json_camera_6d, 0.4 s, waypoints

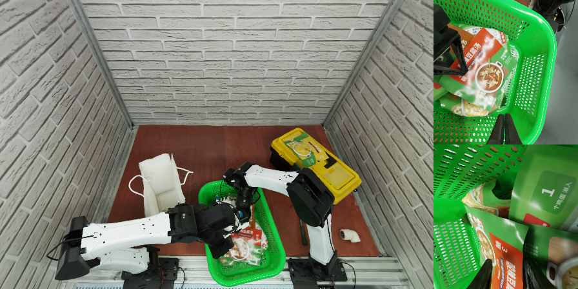R 79 322 807, -22 95 21, 9 -19 98, 34. L 42 328 670, 53 58 62, 39 49 -78, 0. Camera 883, 0 -63 -78
{"right": {"position": [0.079, 0.322, 0.807], "rotation": [-0.971, -0.234, 0.043, 0.089, -0.190, 0.978], "gripper": 0.034}, "left": {"position": [0.042, 0.328, 0.670], "rotation": [0.756, -0.654, -0.029, 0.391, 0.486, -0.781], "gripper": 0.000}}

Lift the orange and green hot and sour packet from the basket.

{"right": {"position": [0.078, 0.324, 0.810], "rotation": [-0.974, -0.224, 0.042, 0.085, -0.185, 0.979], "gripper": 0.034}, "left": {"position": [0.086, 0.361, 0.697], "rotation": [0.756, -0.654, -0.002, 0.391, 0.455, -0.800], "gripper": 0.000}}
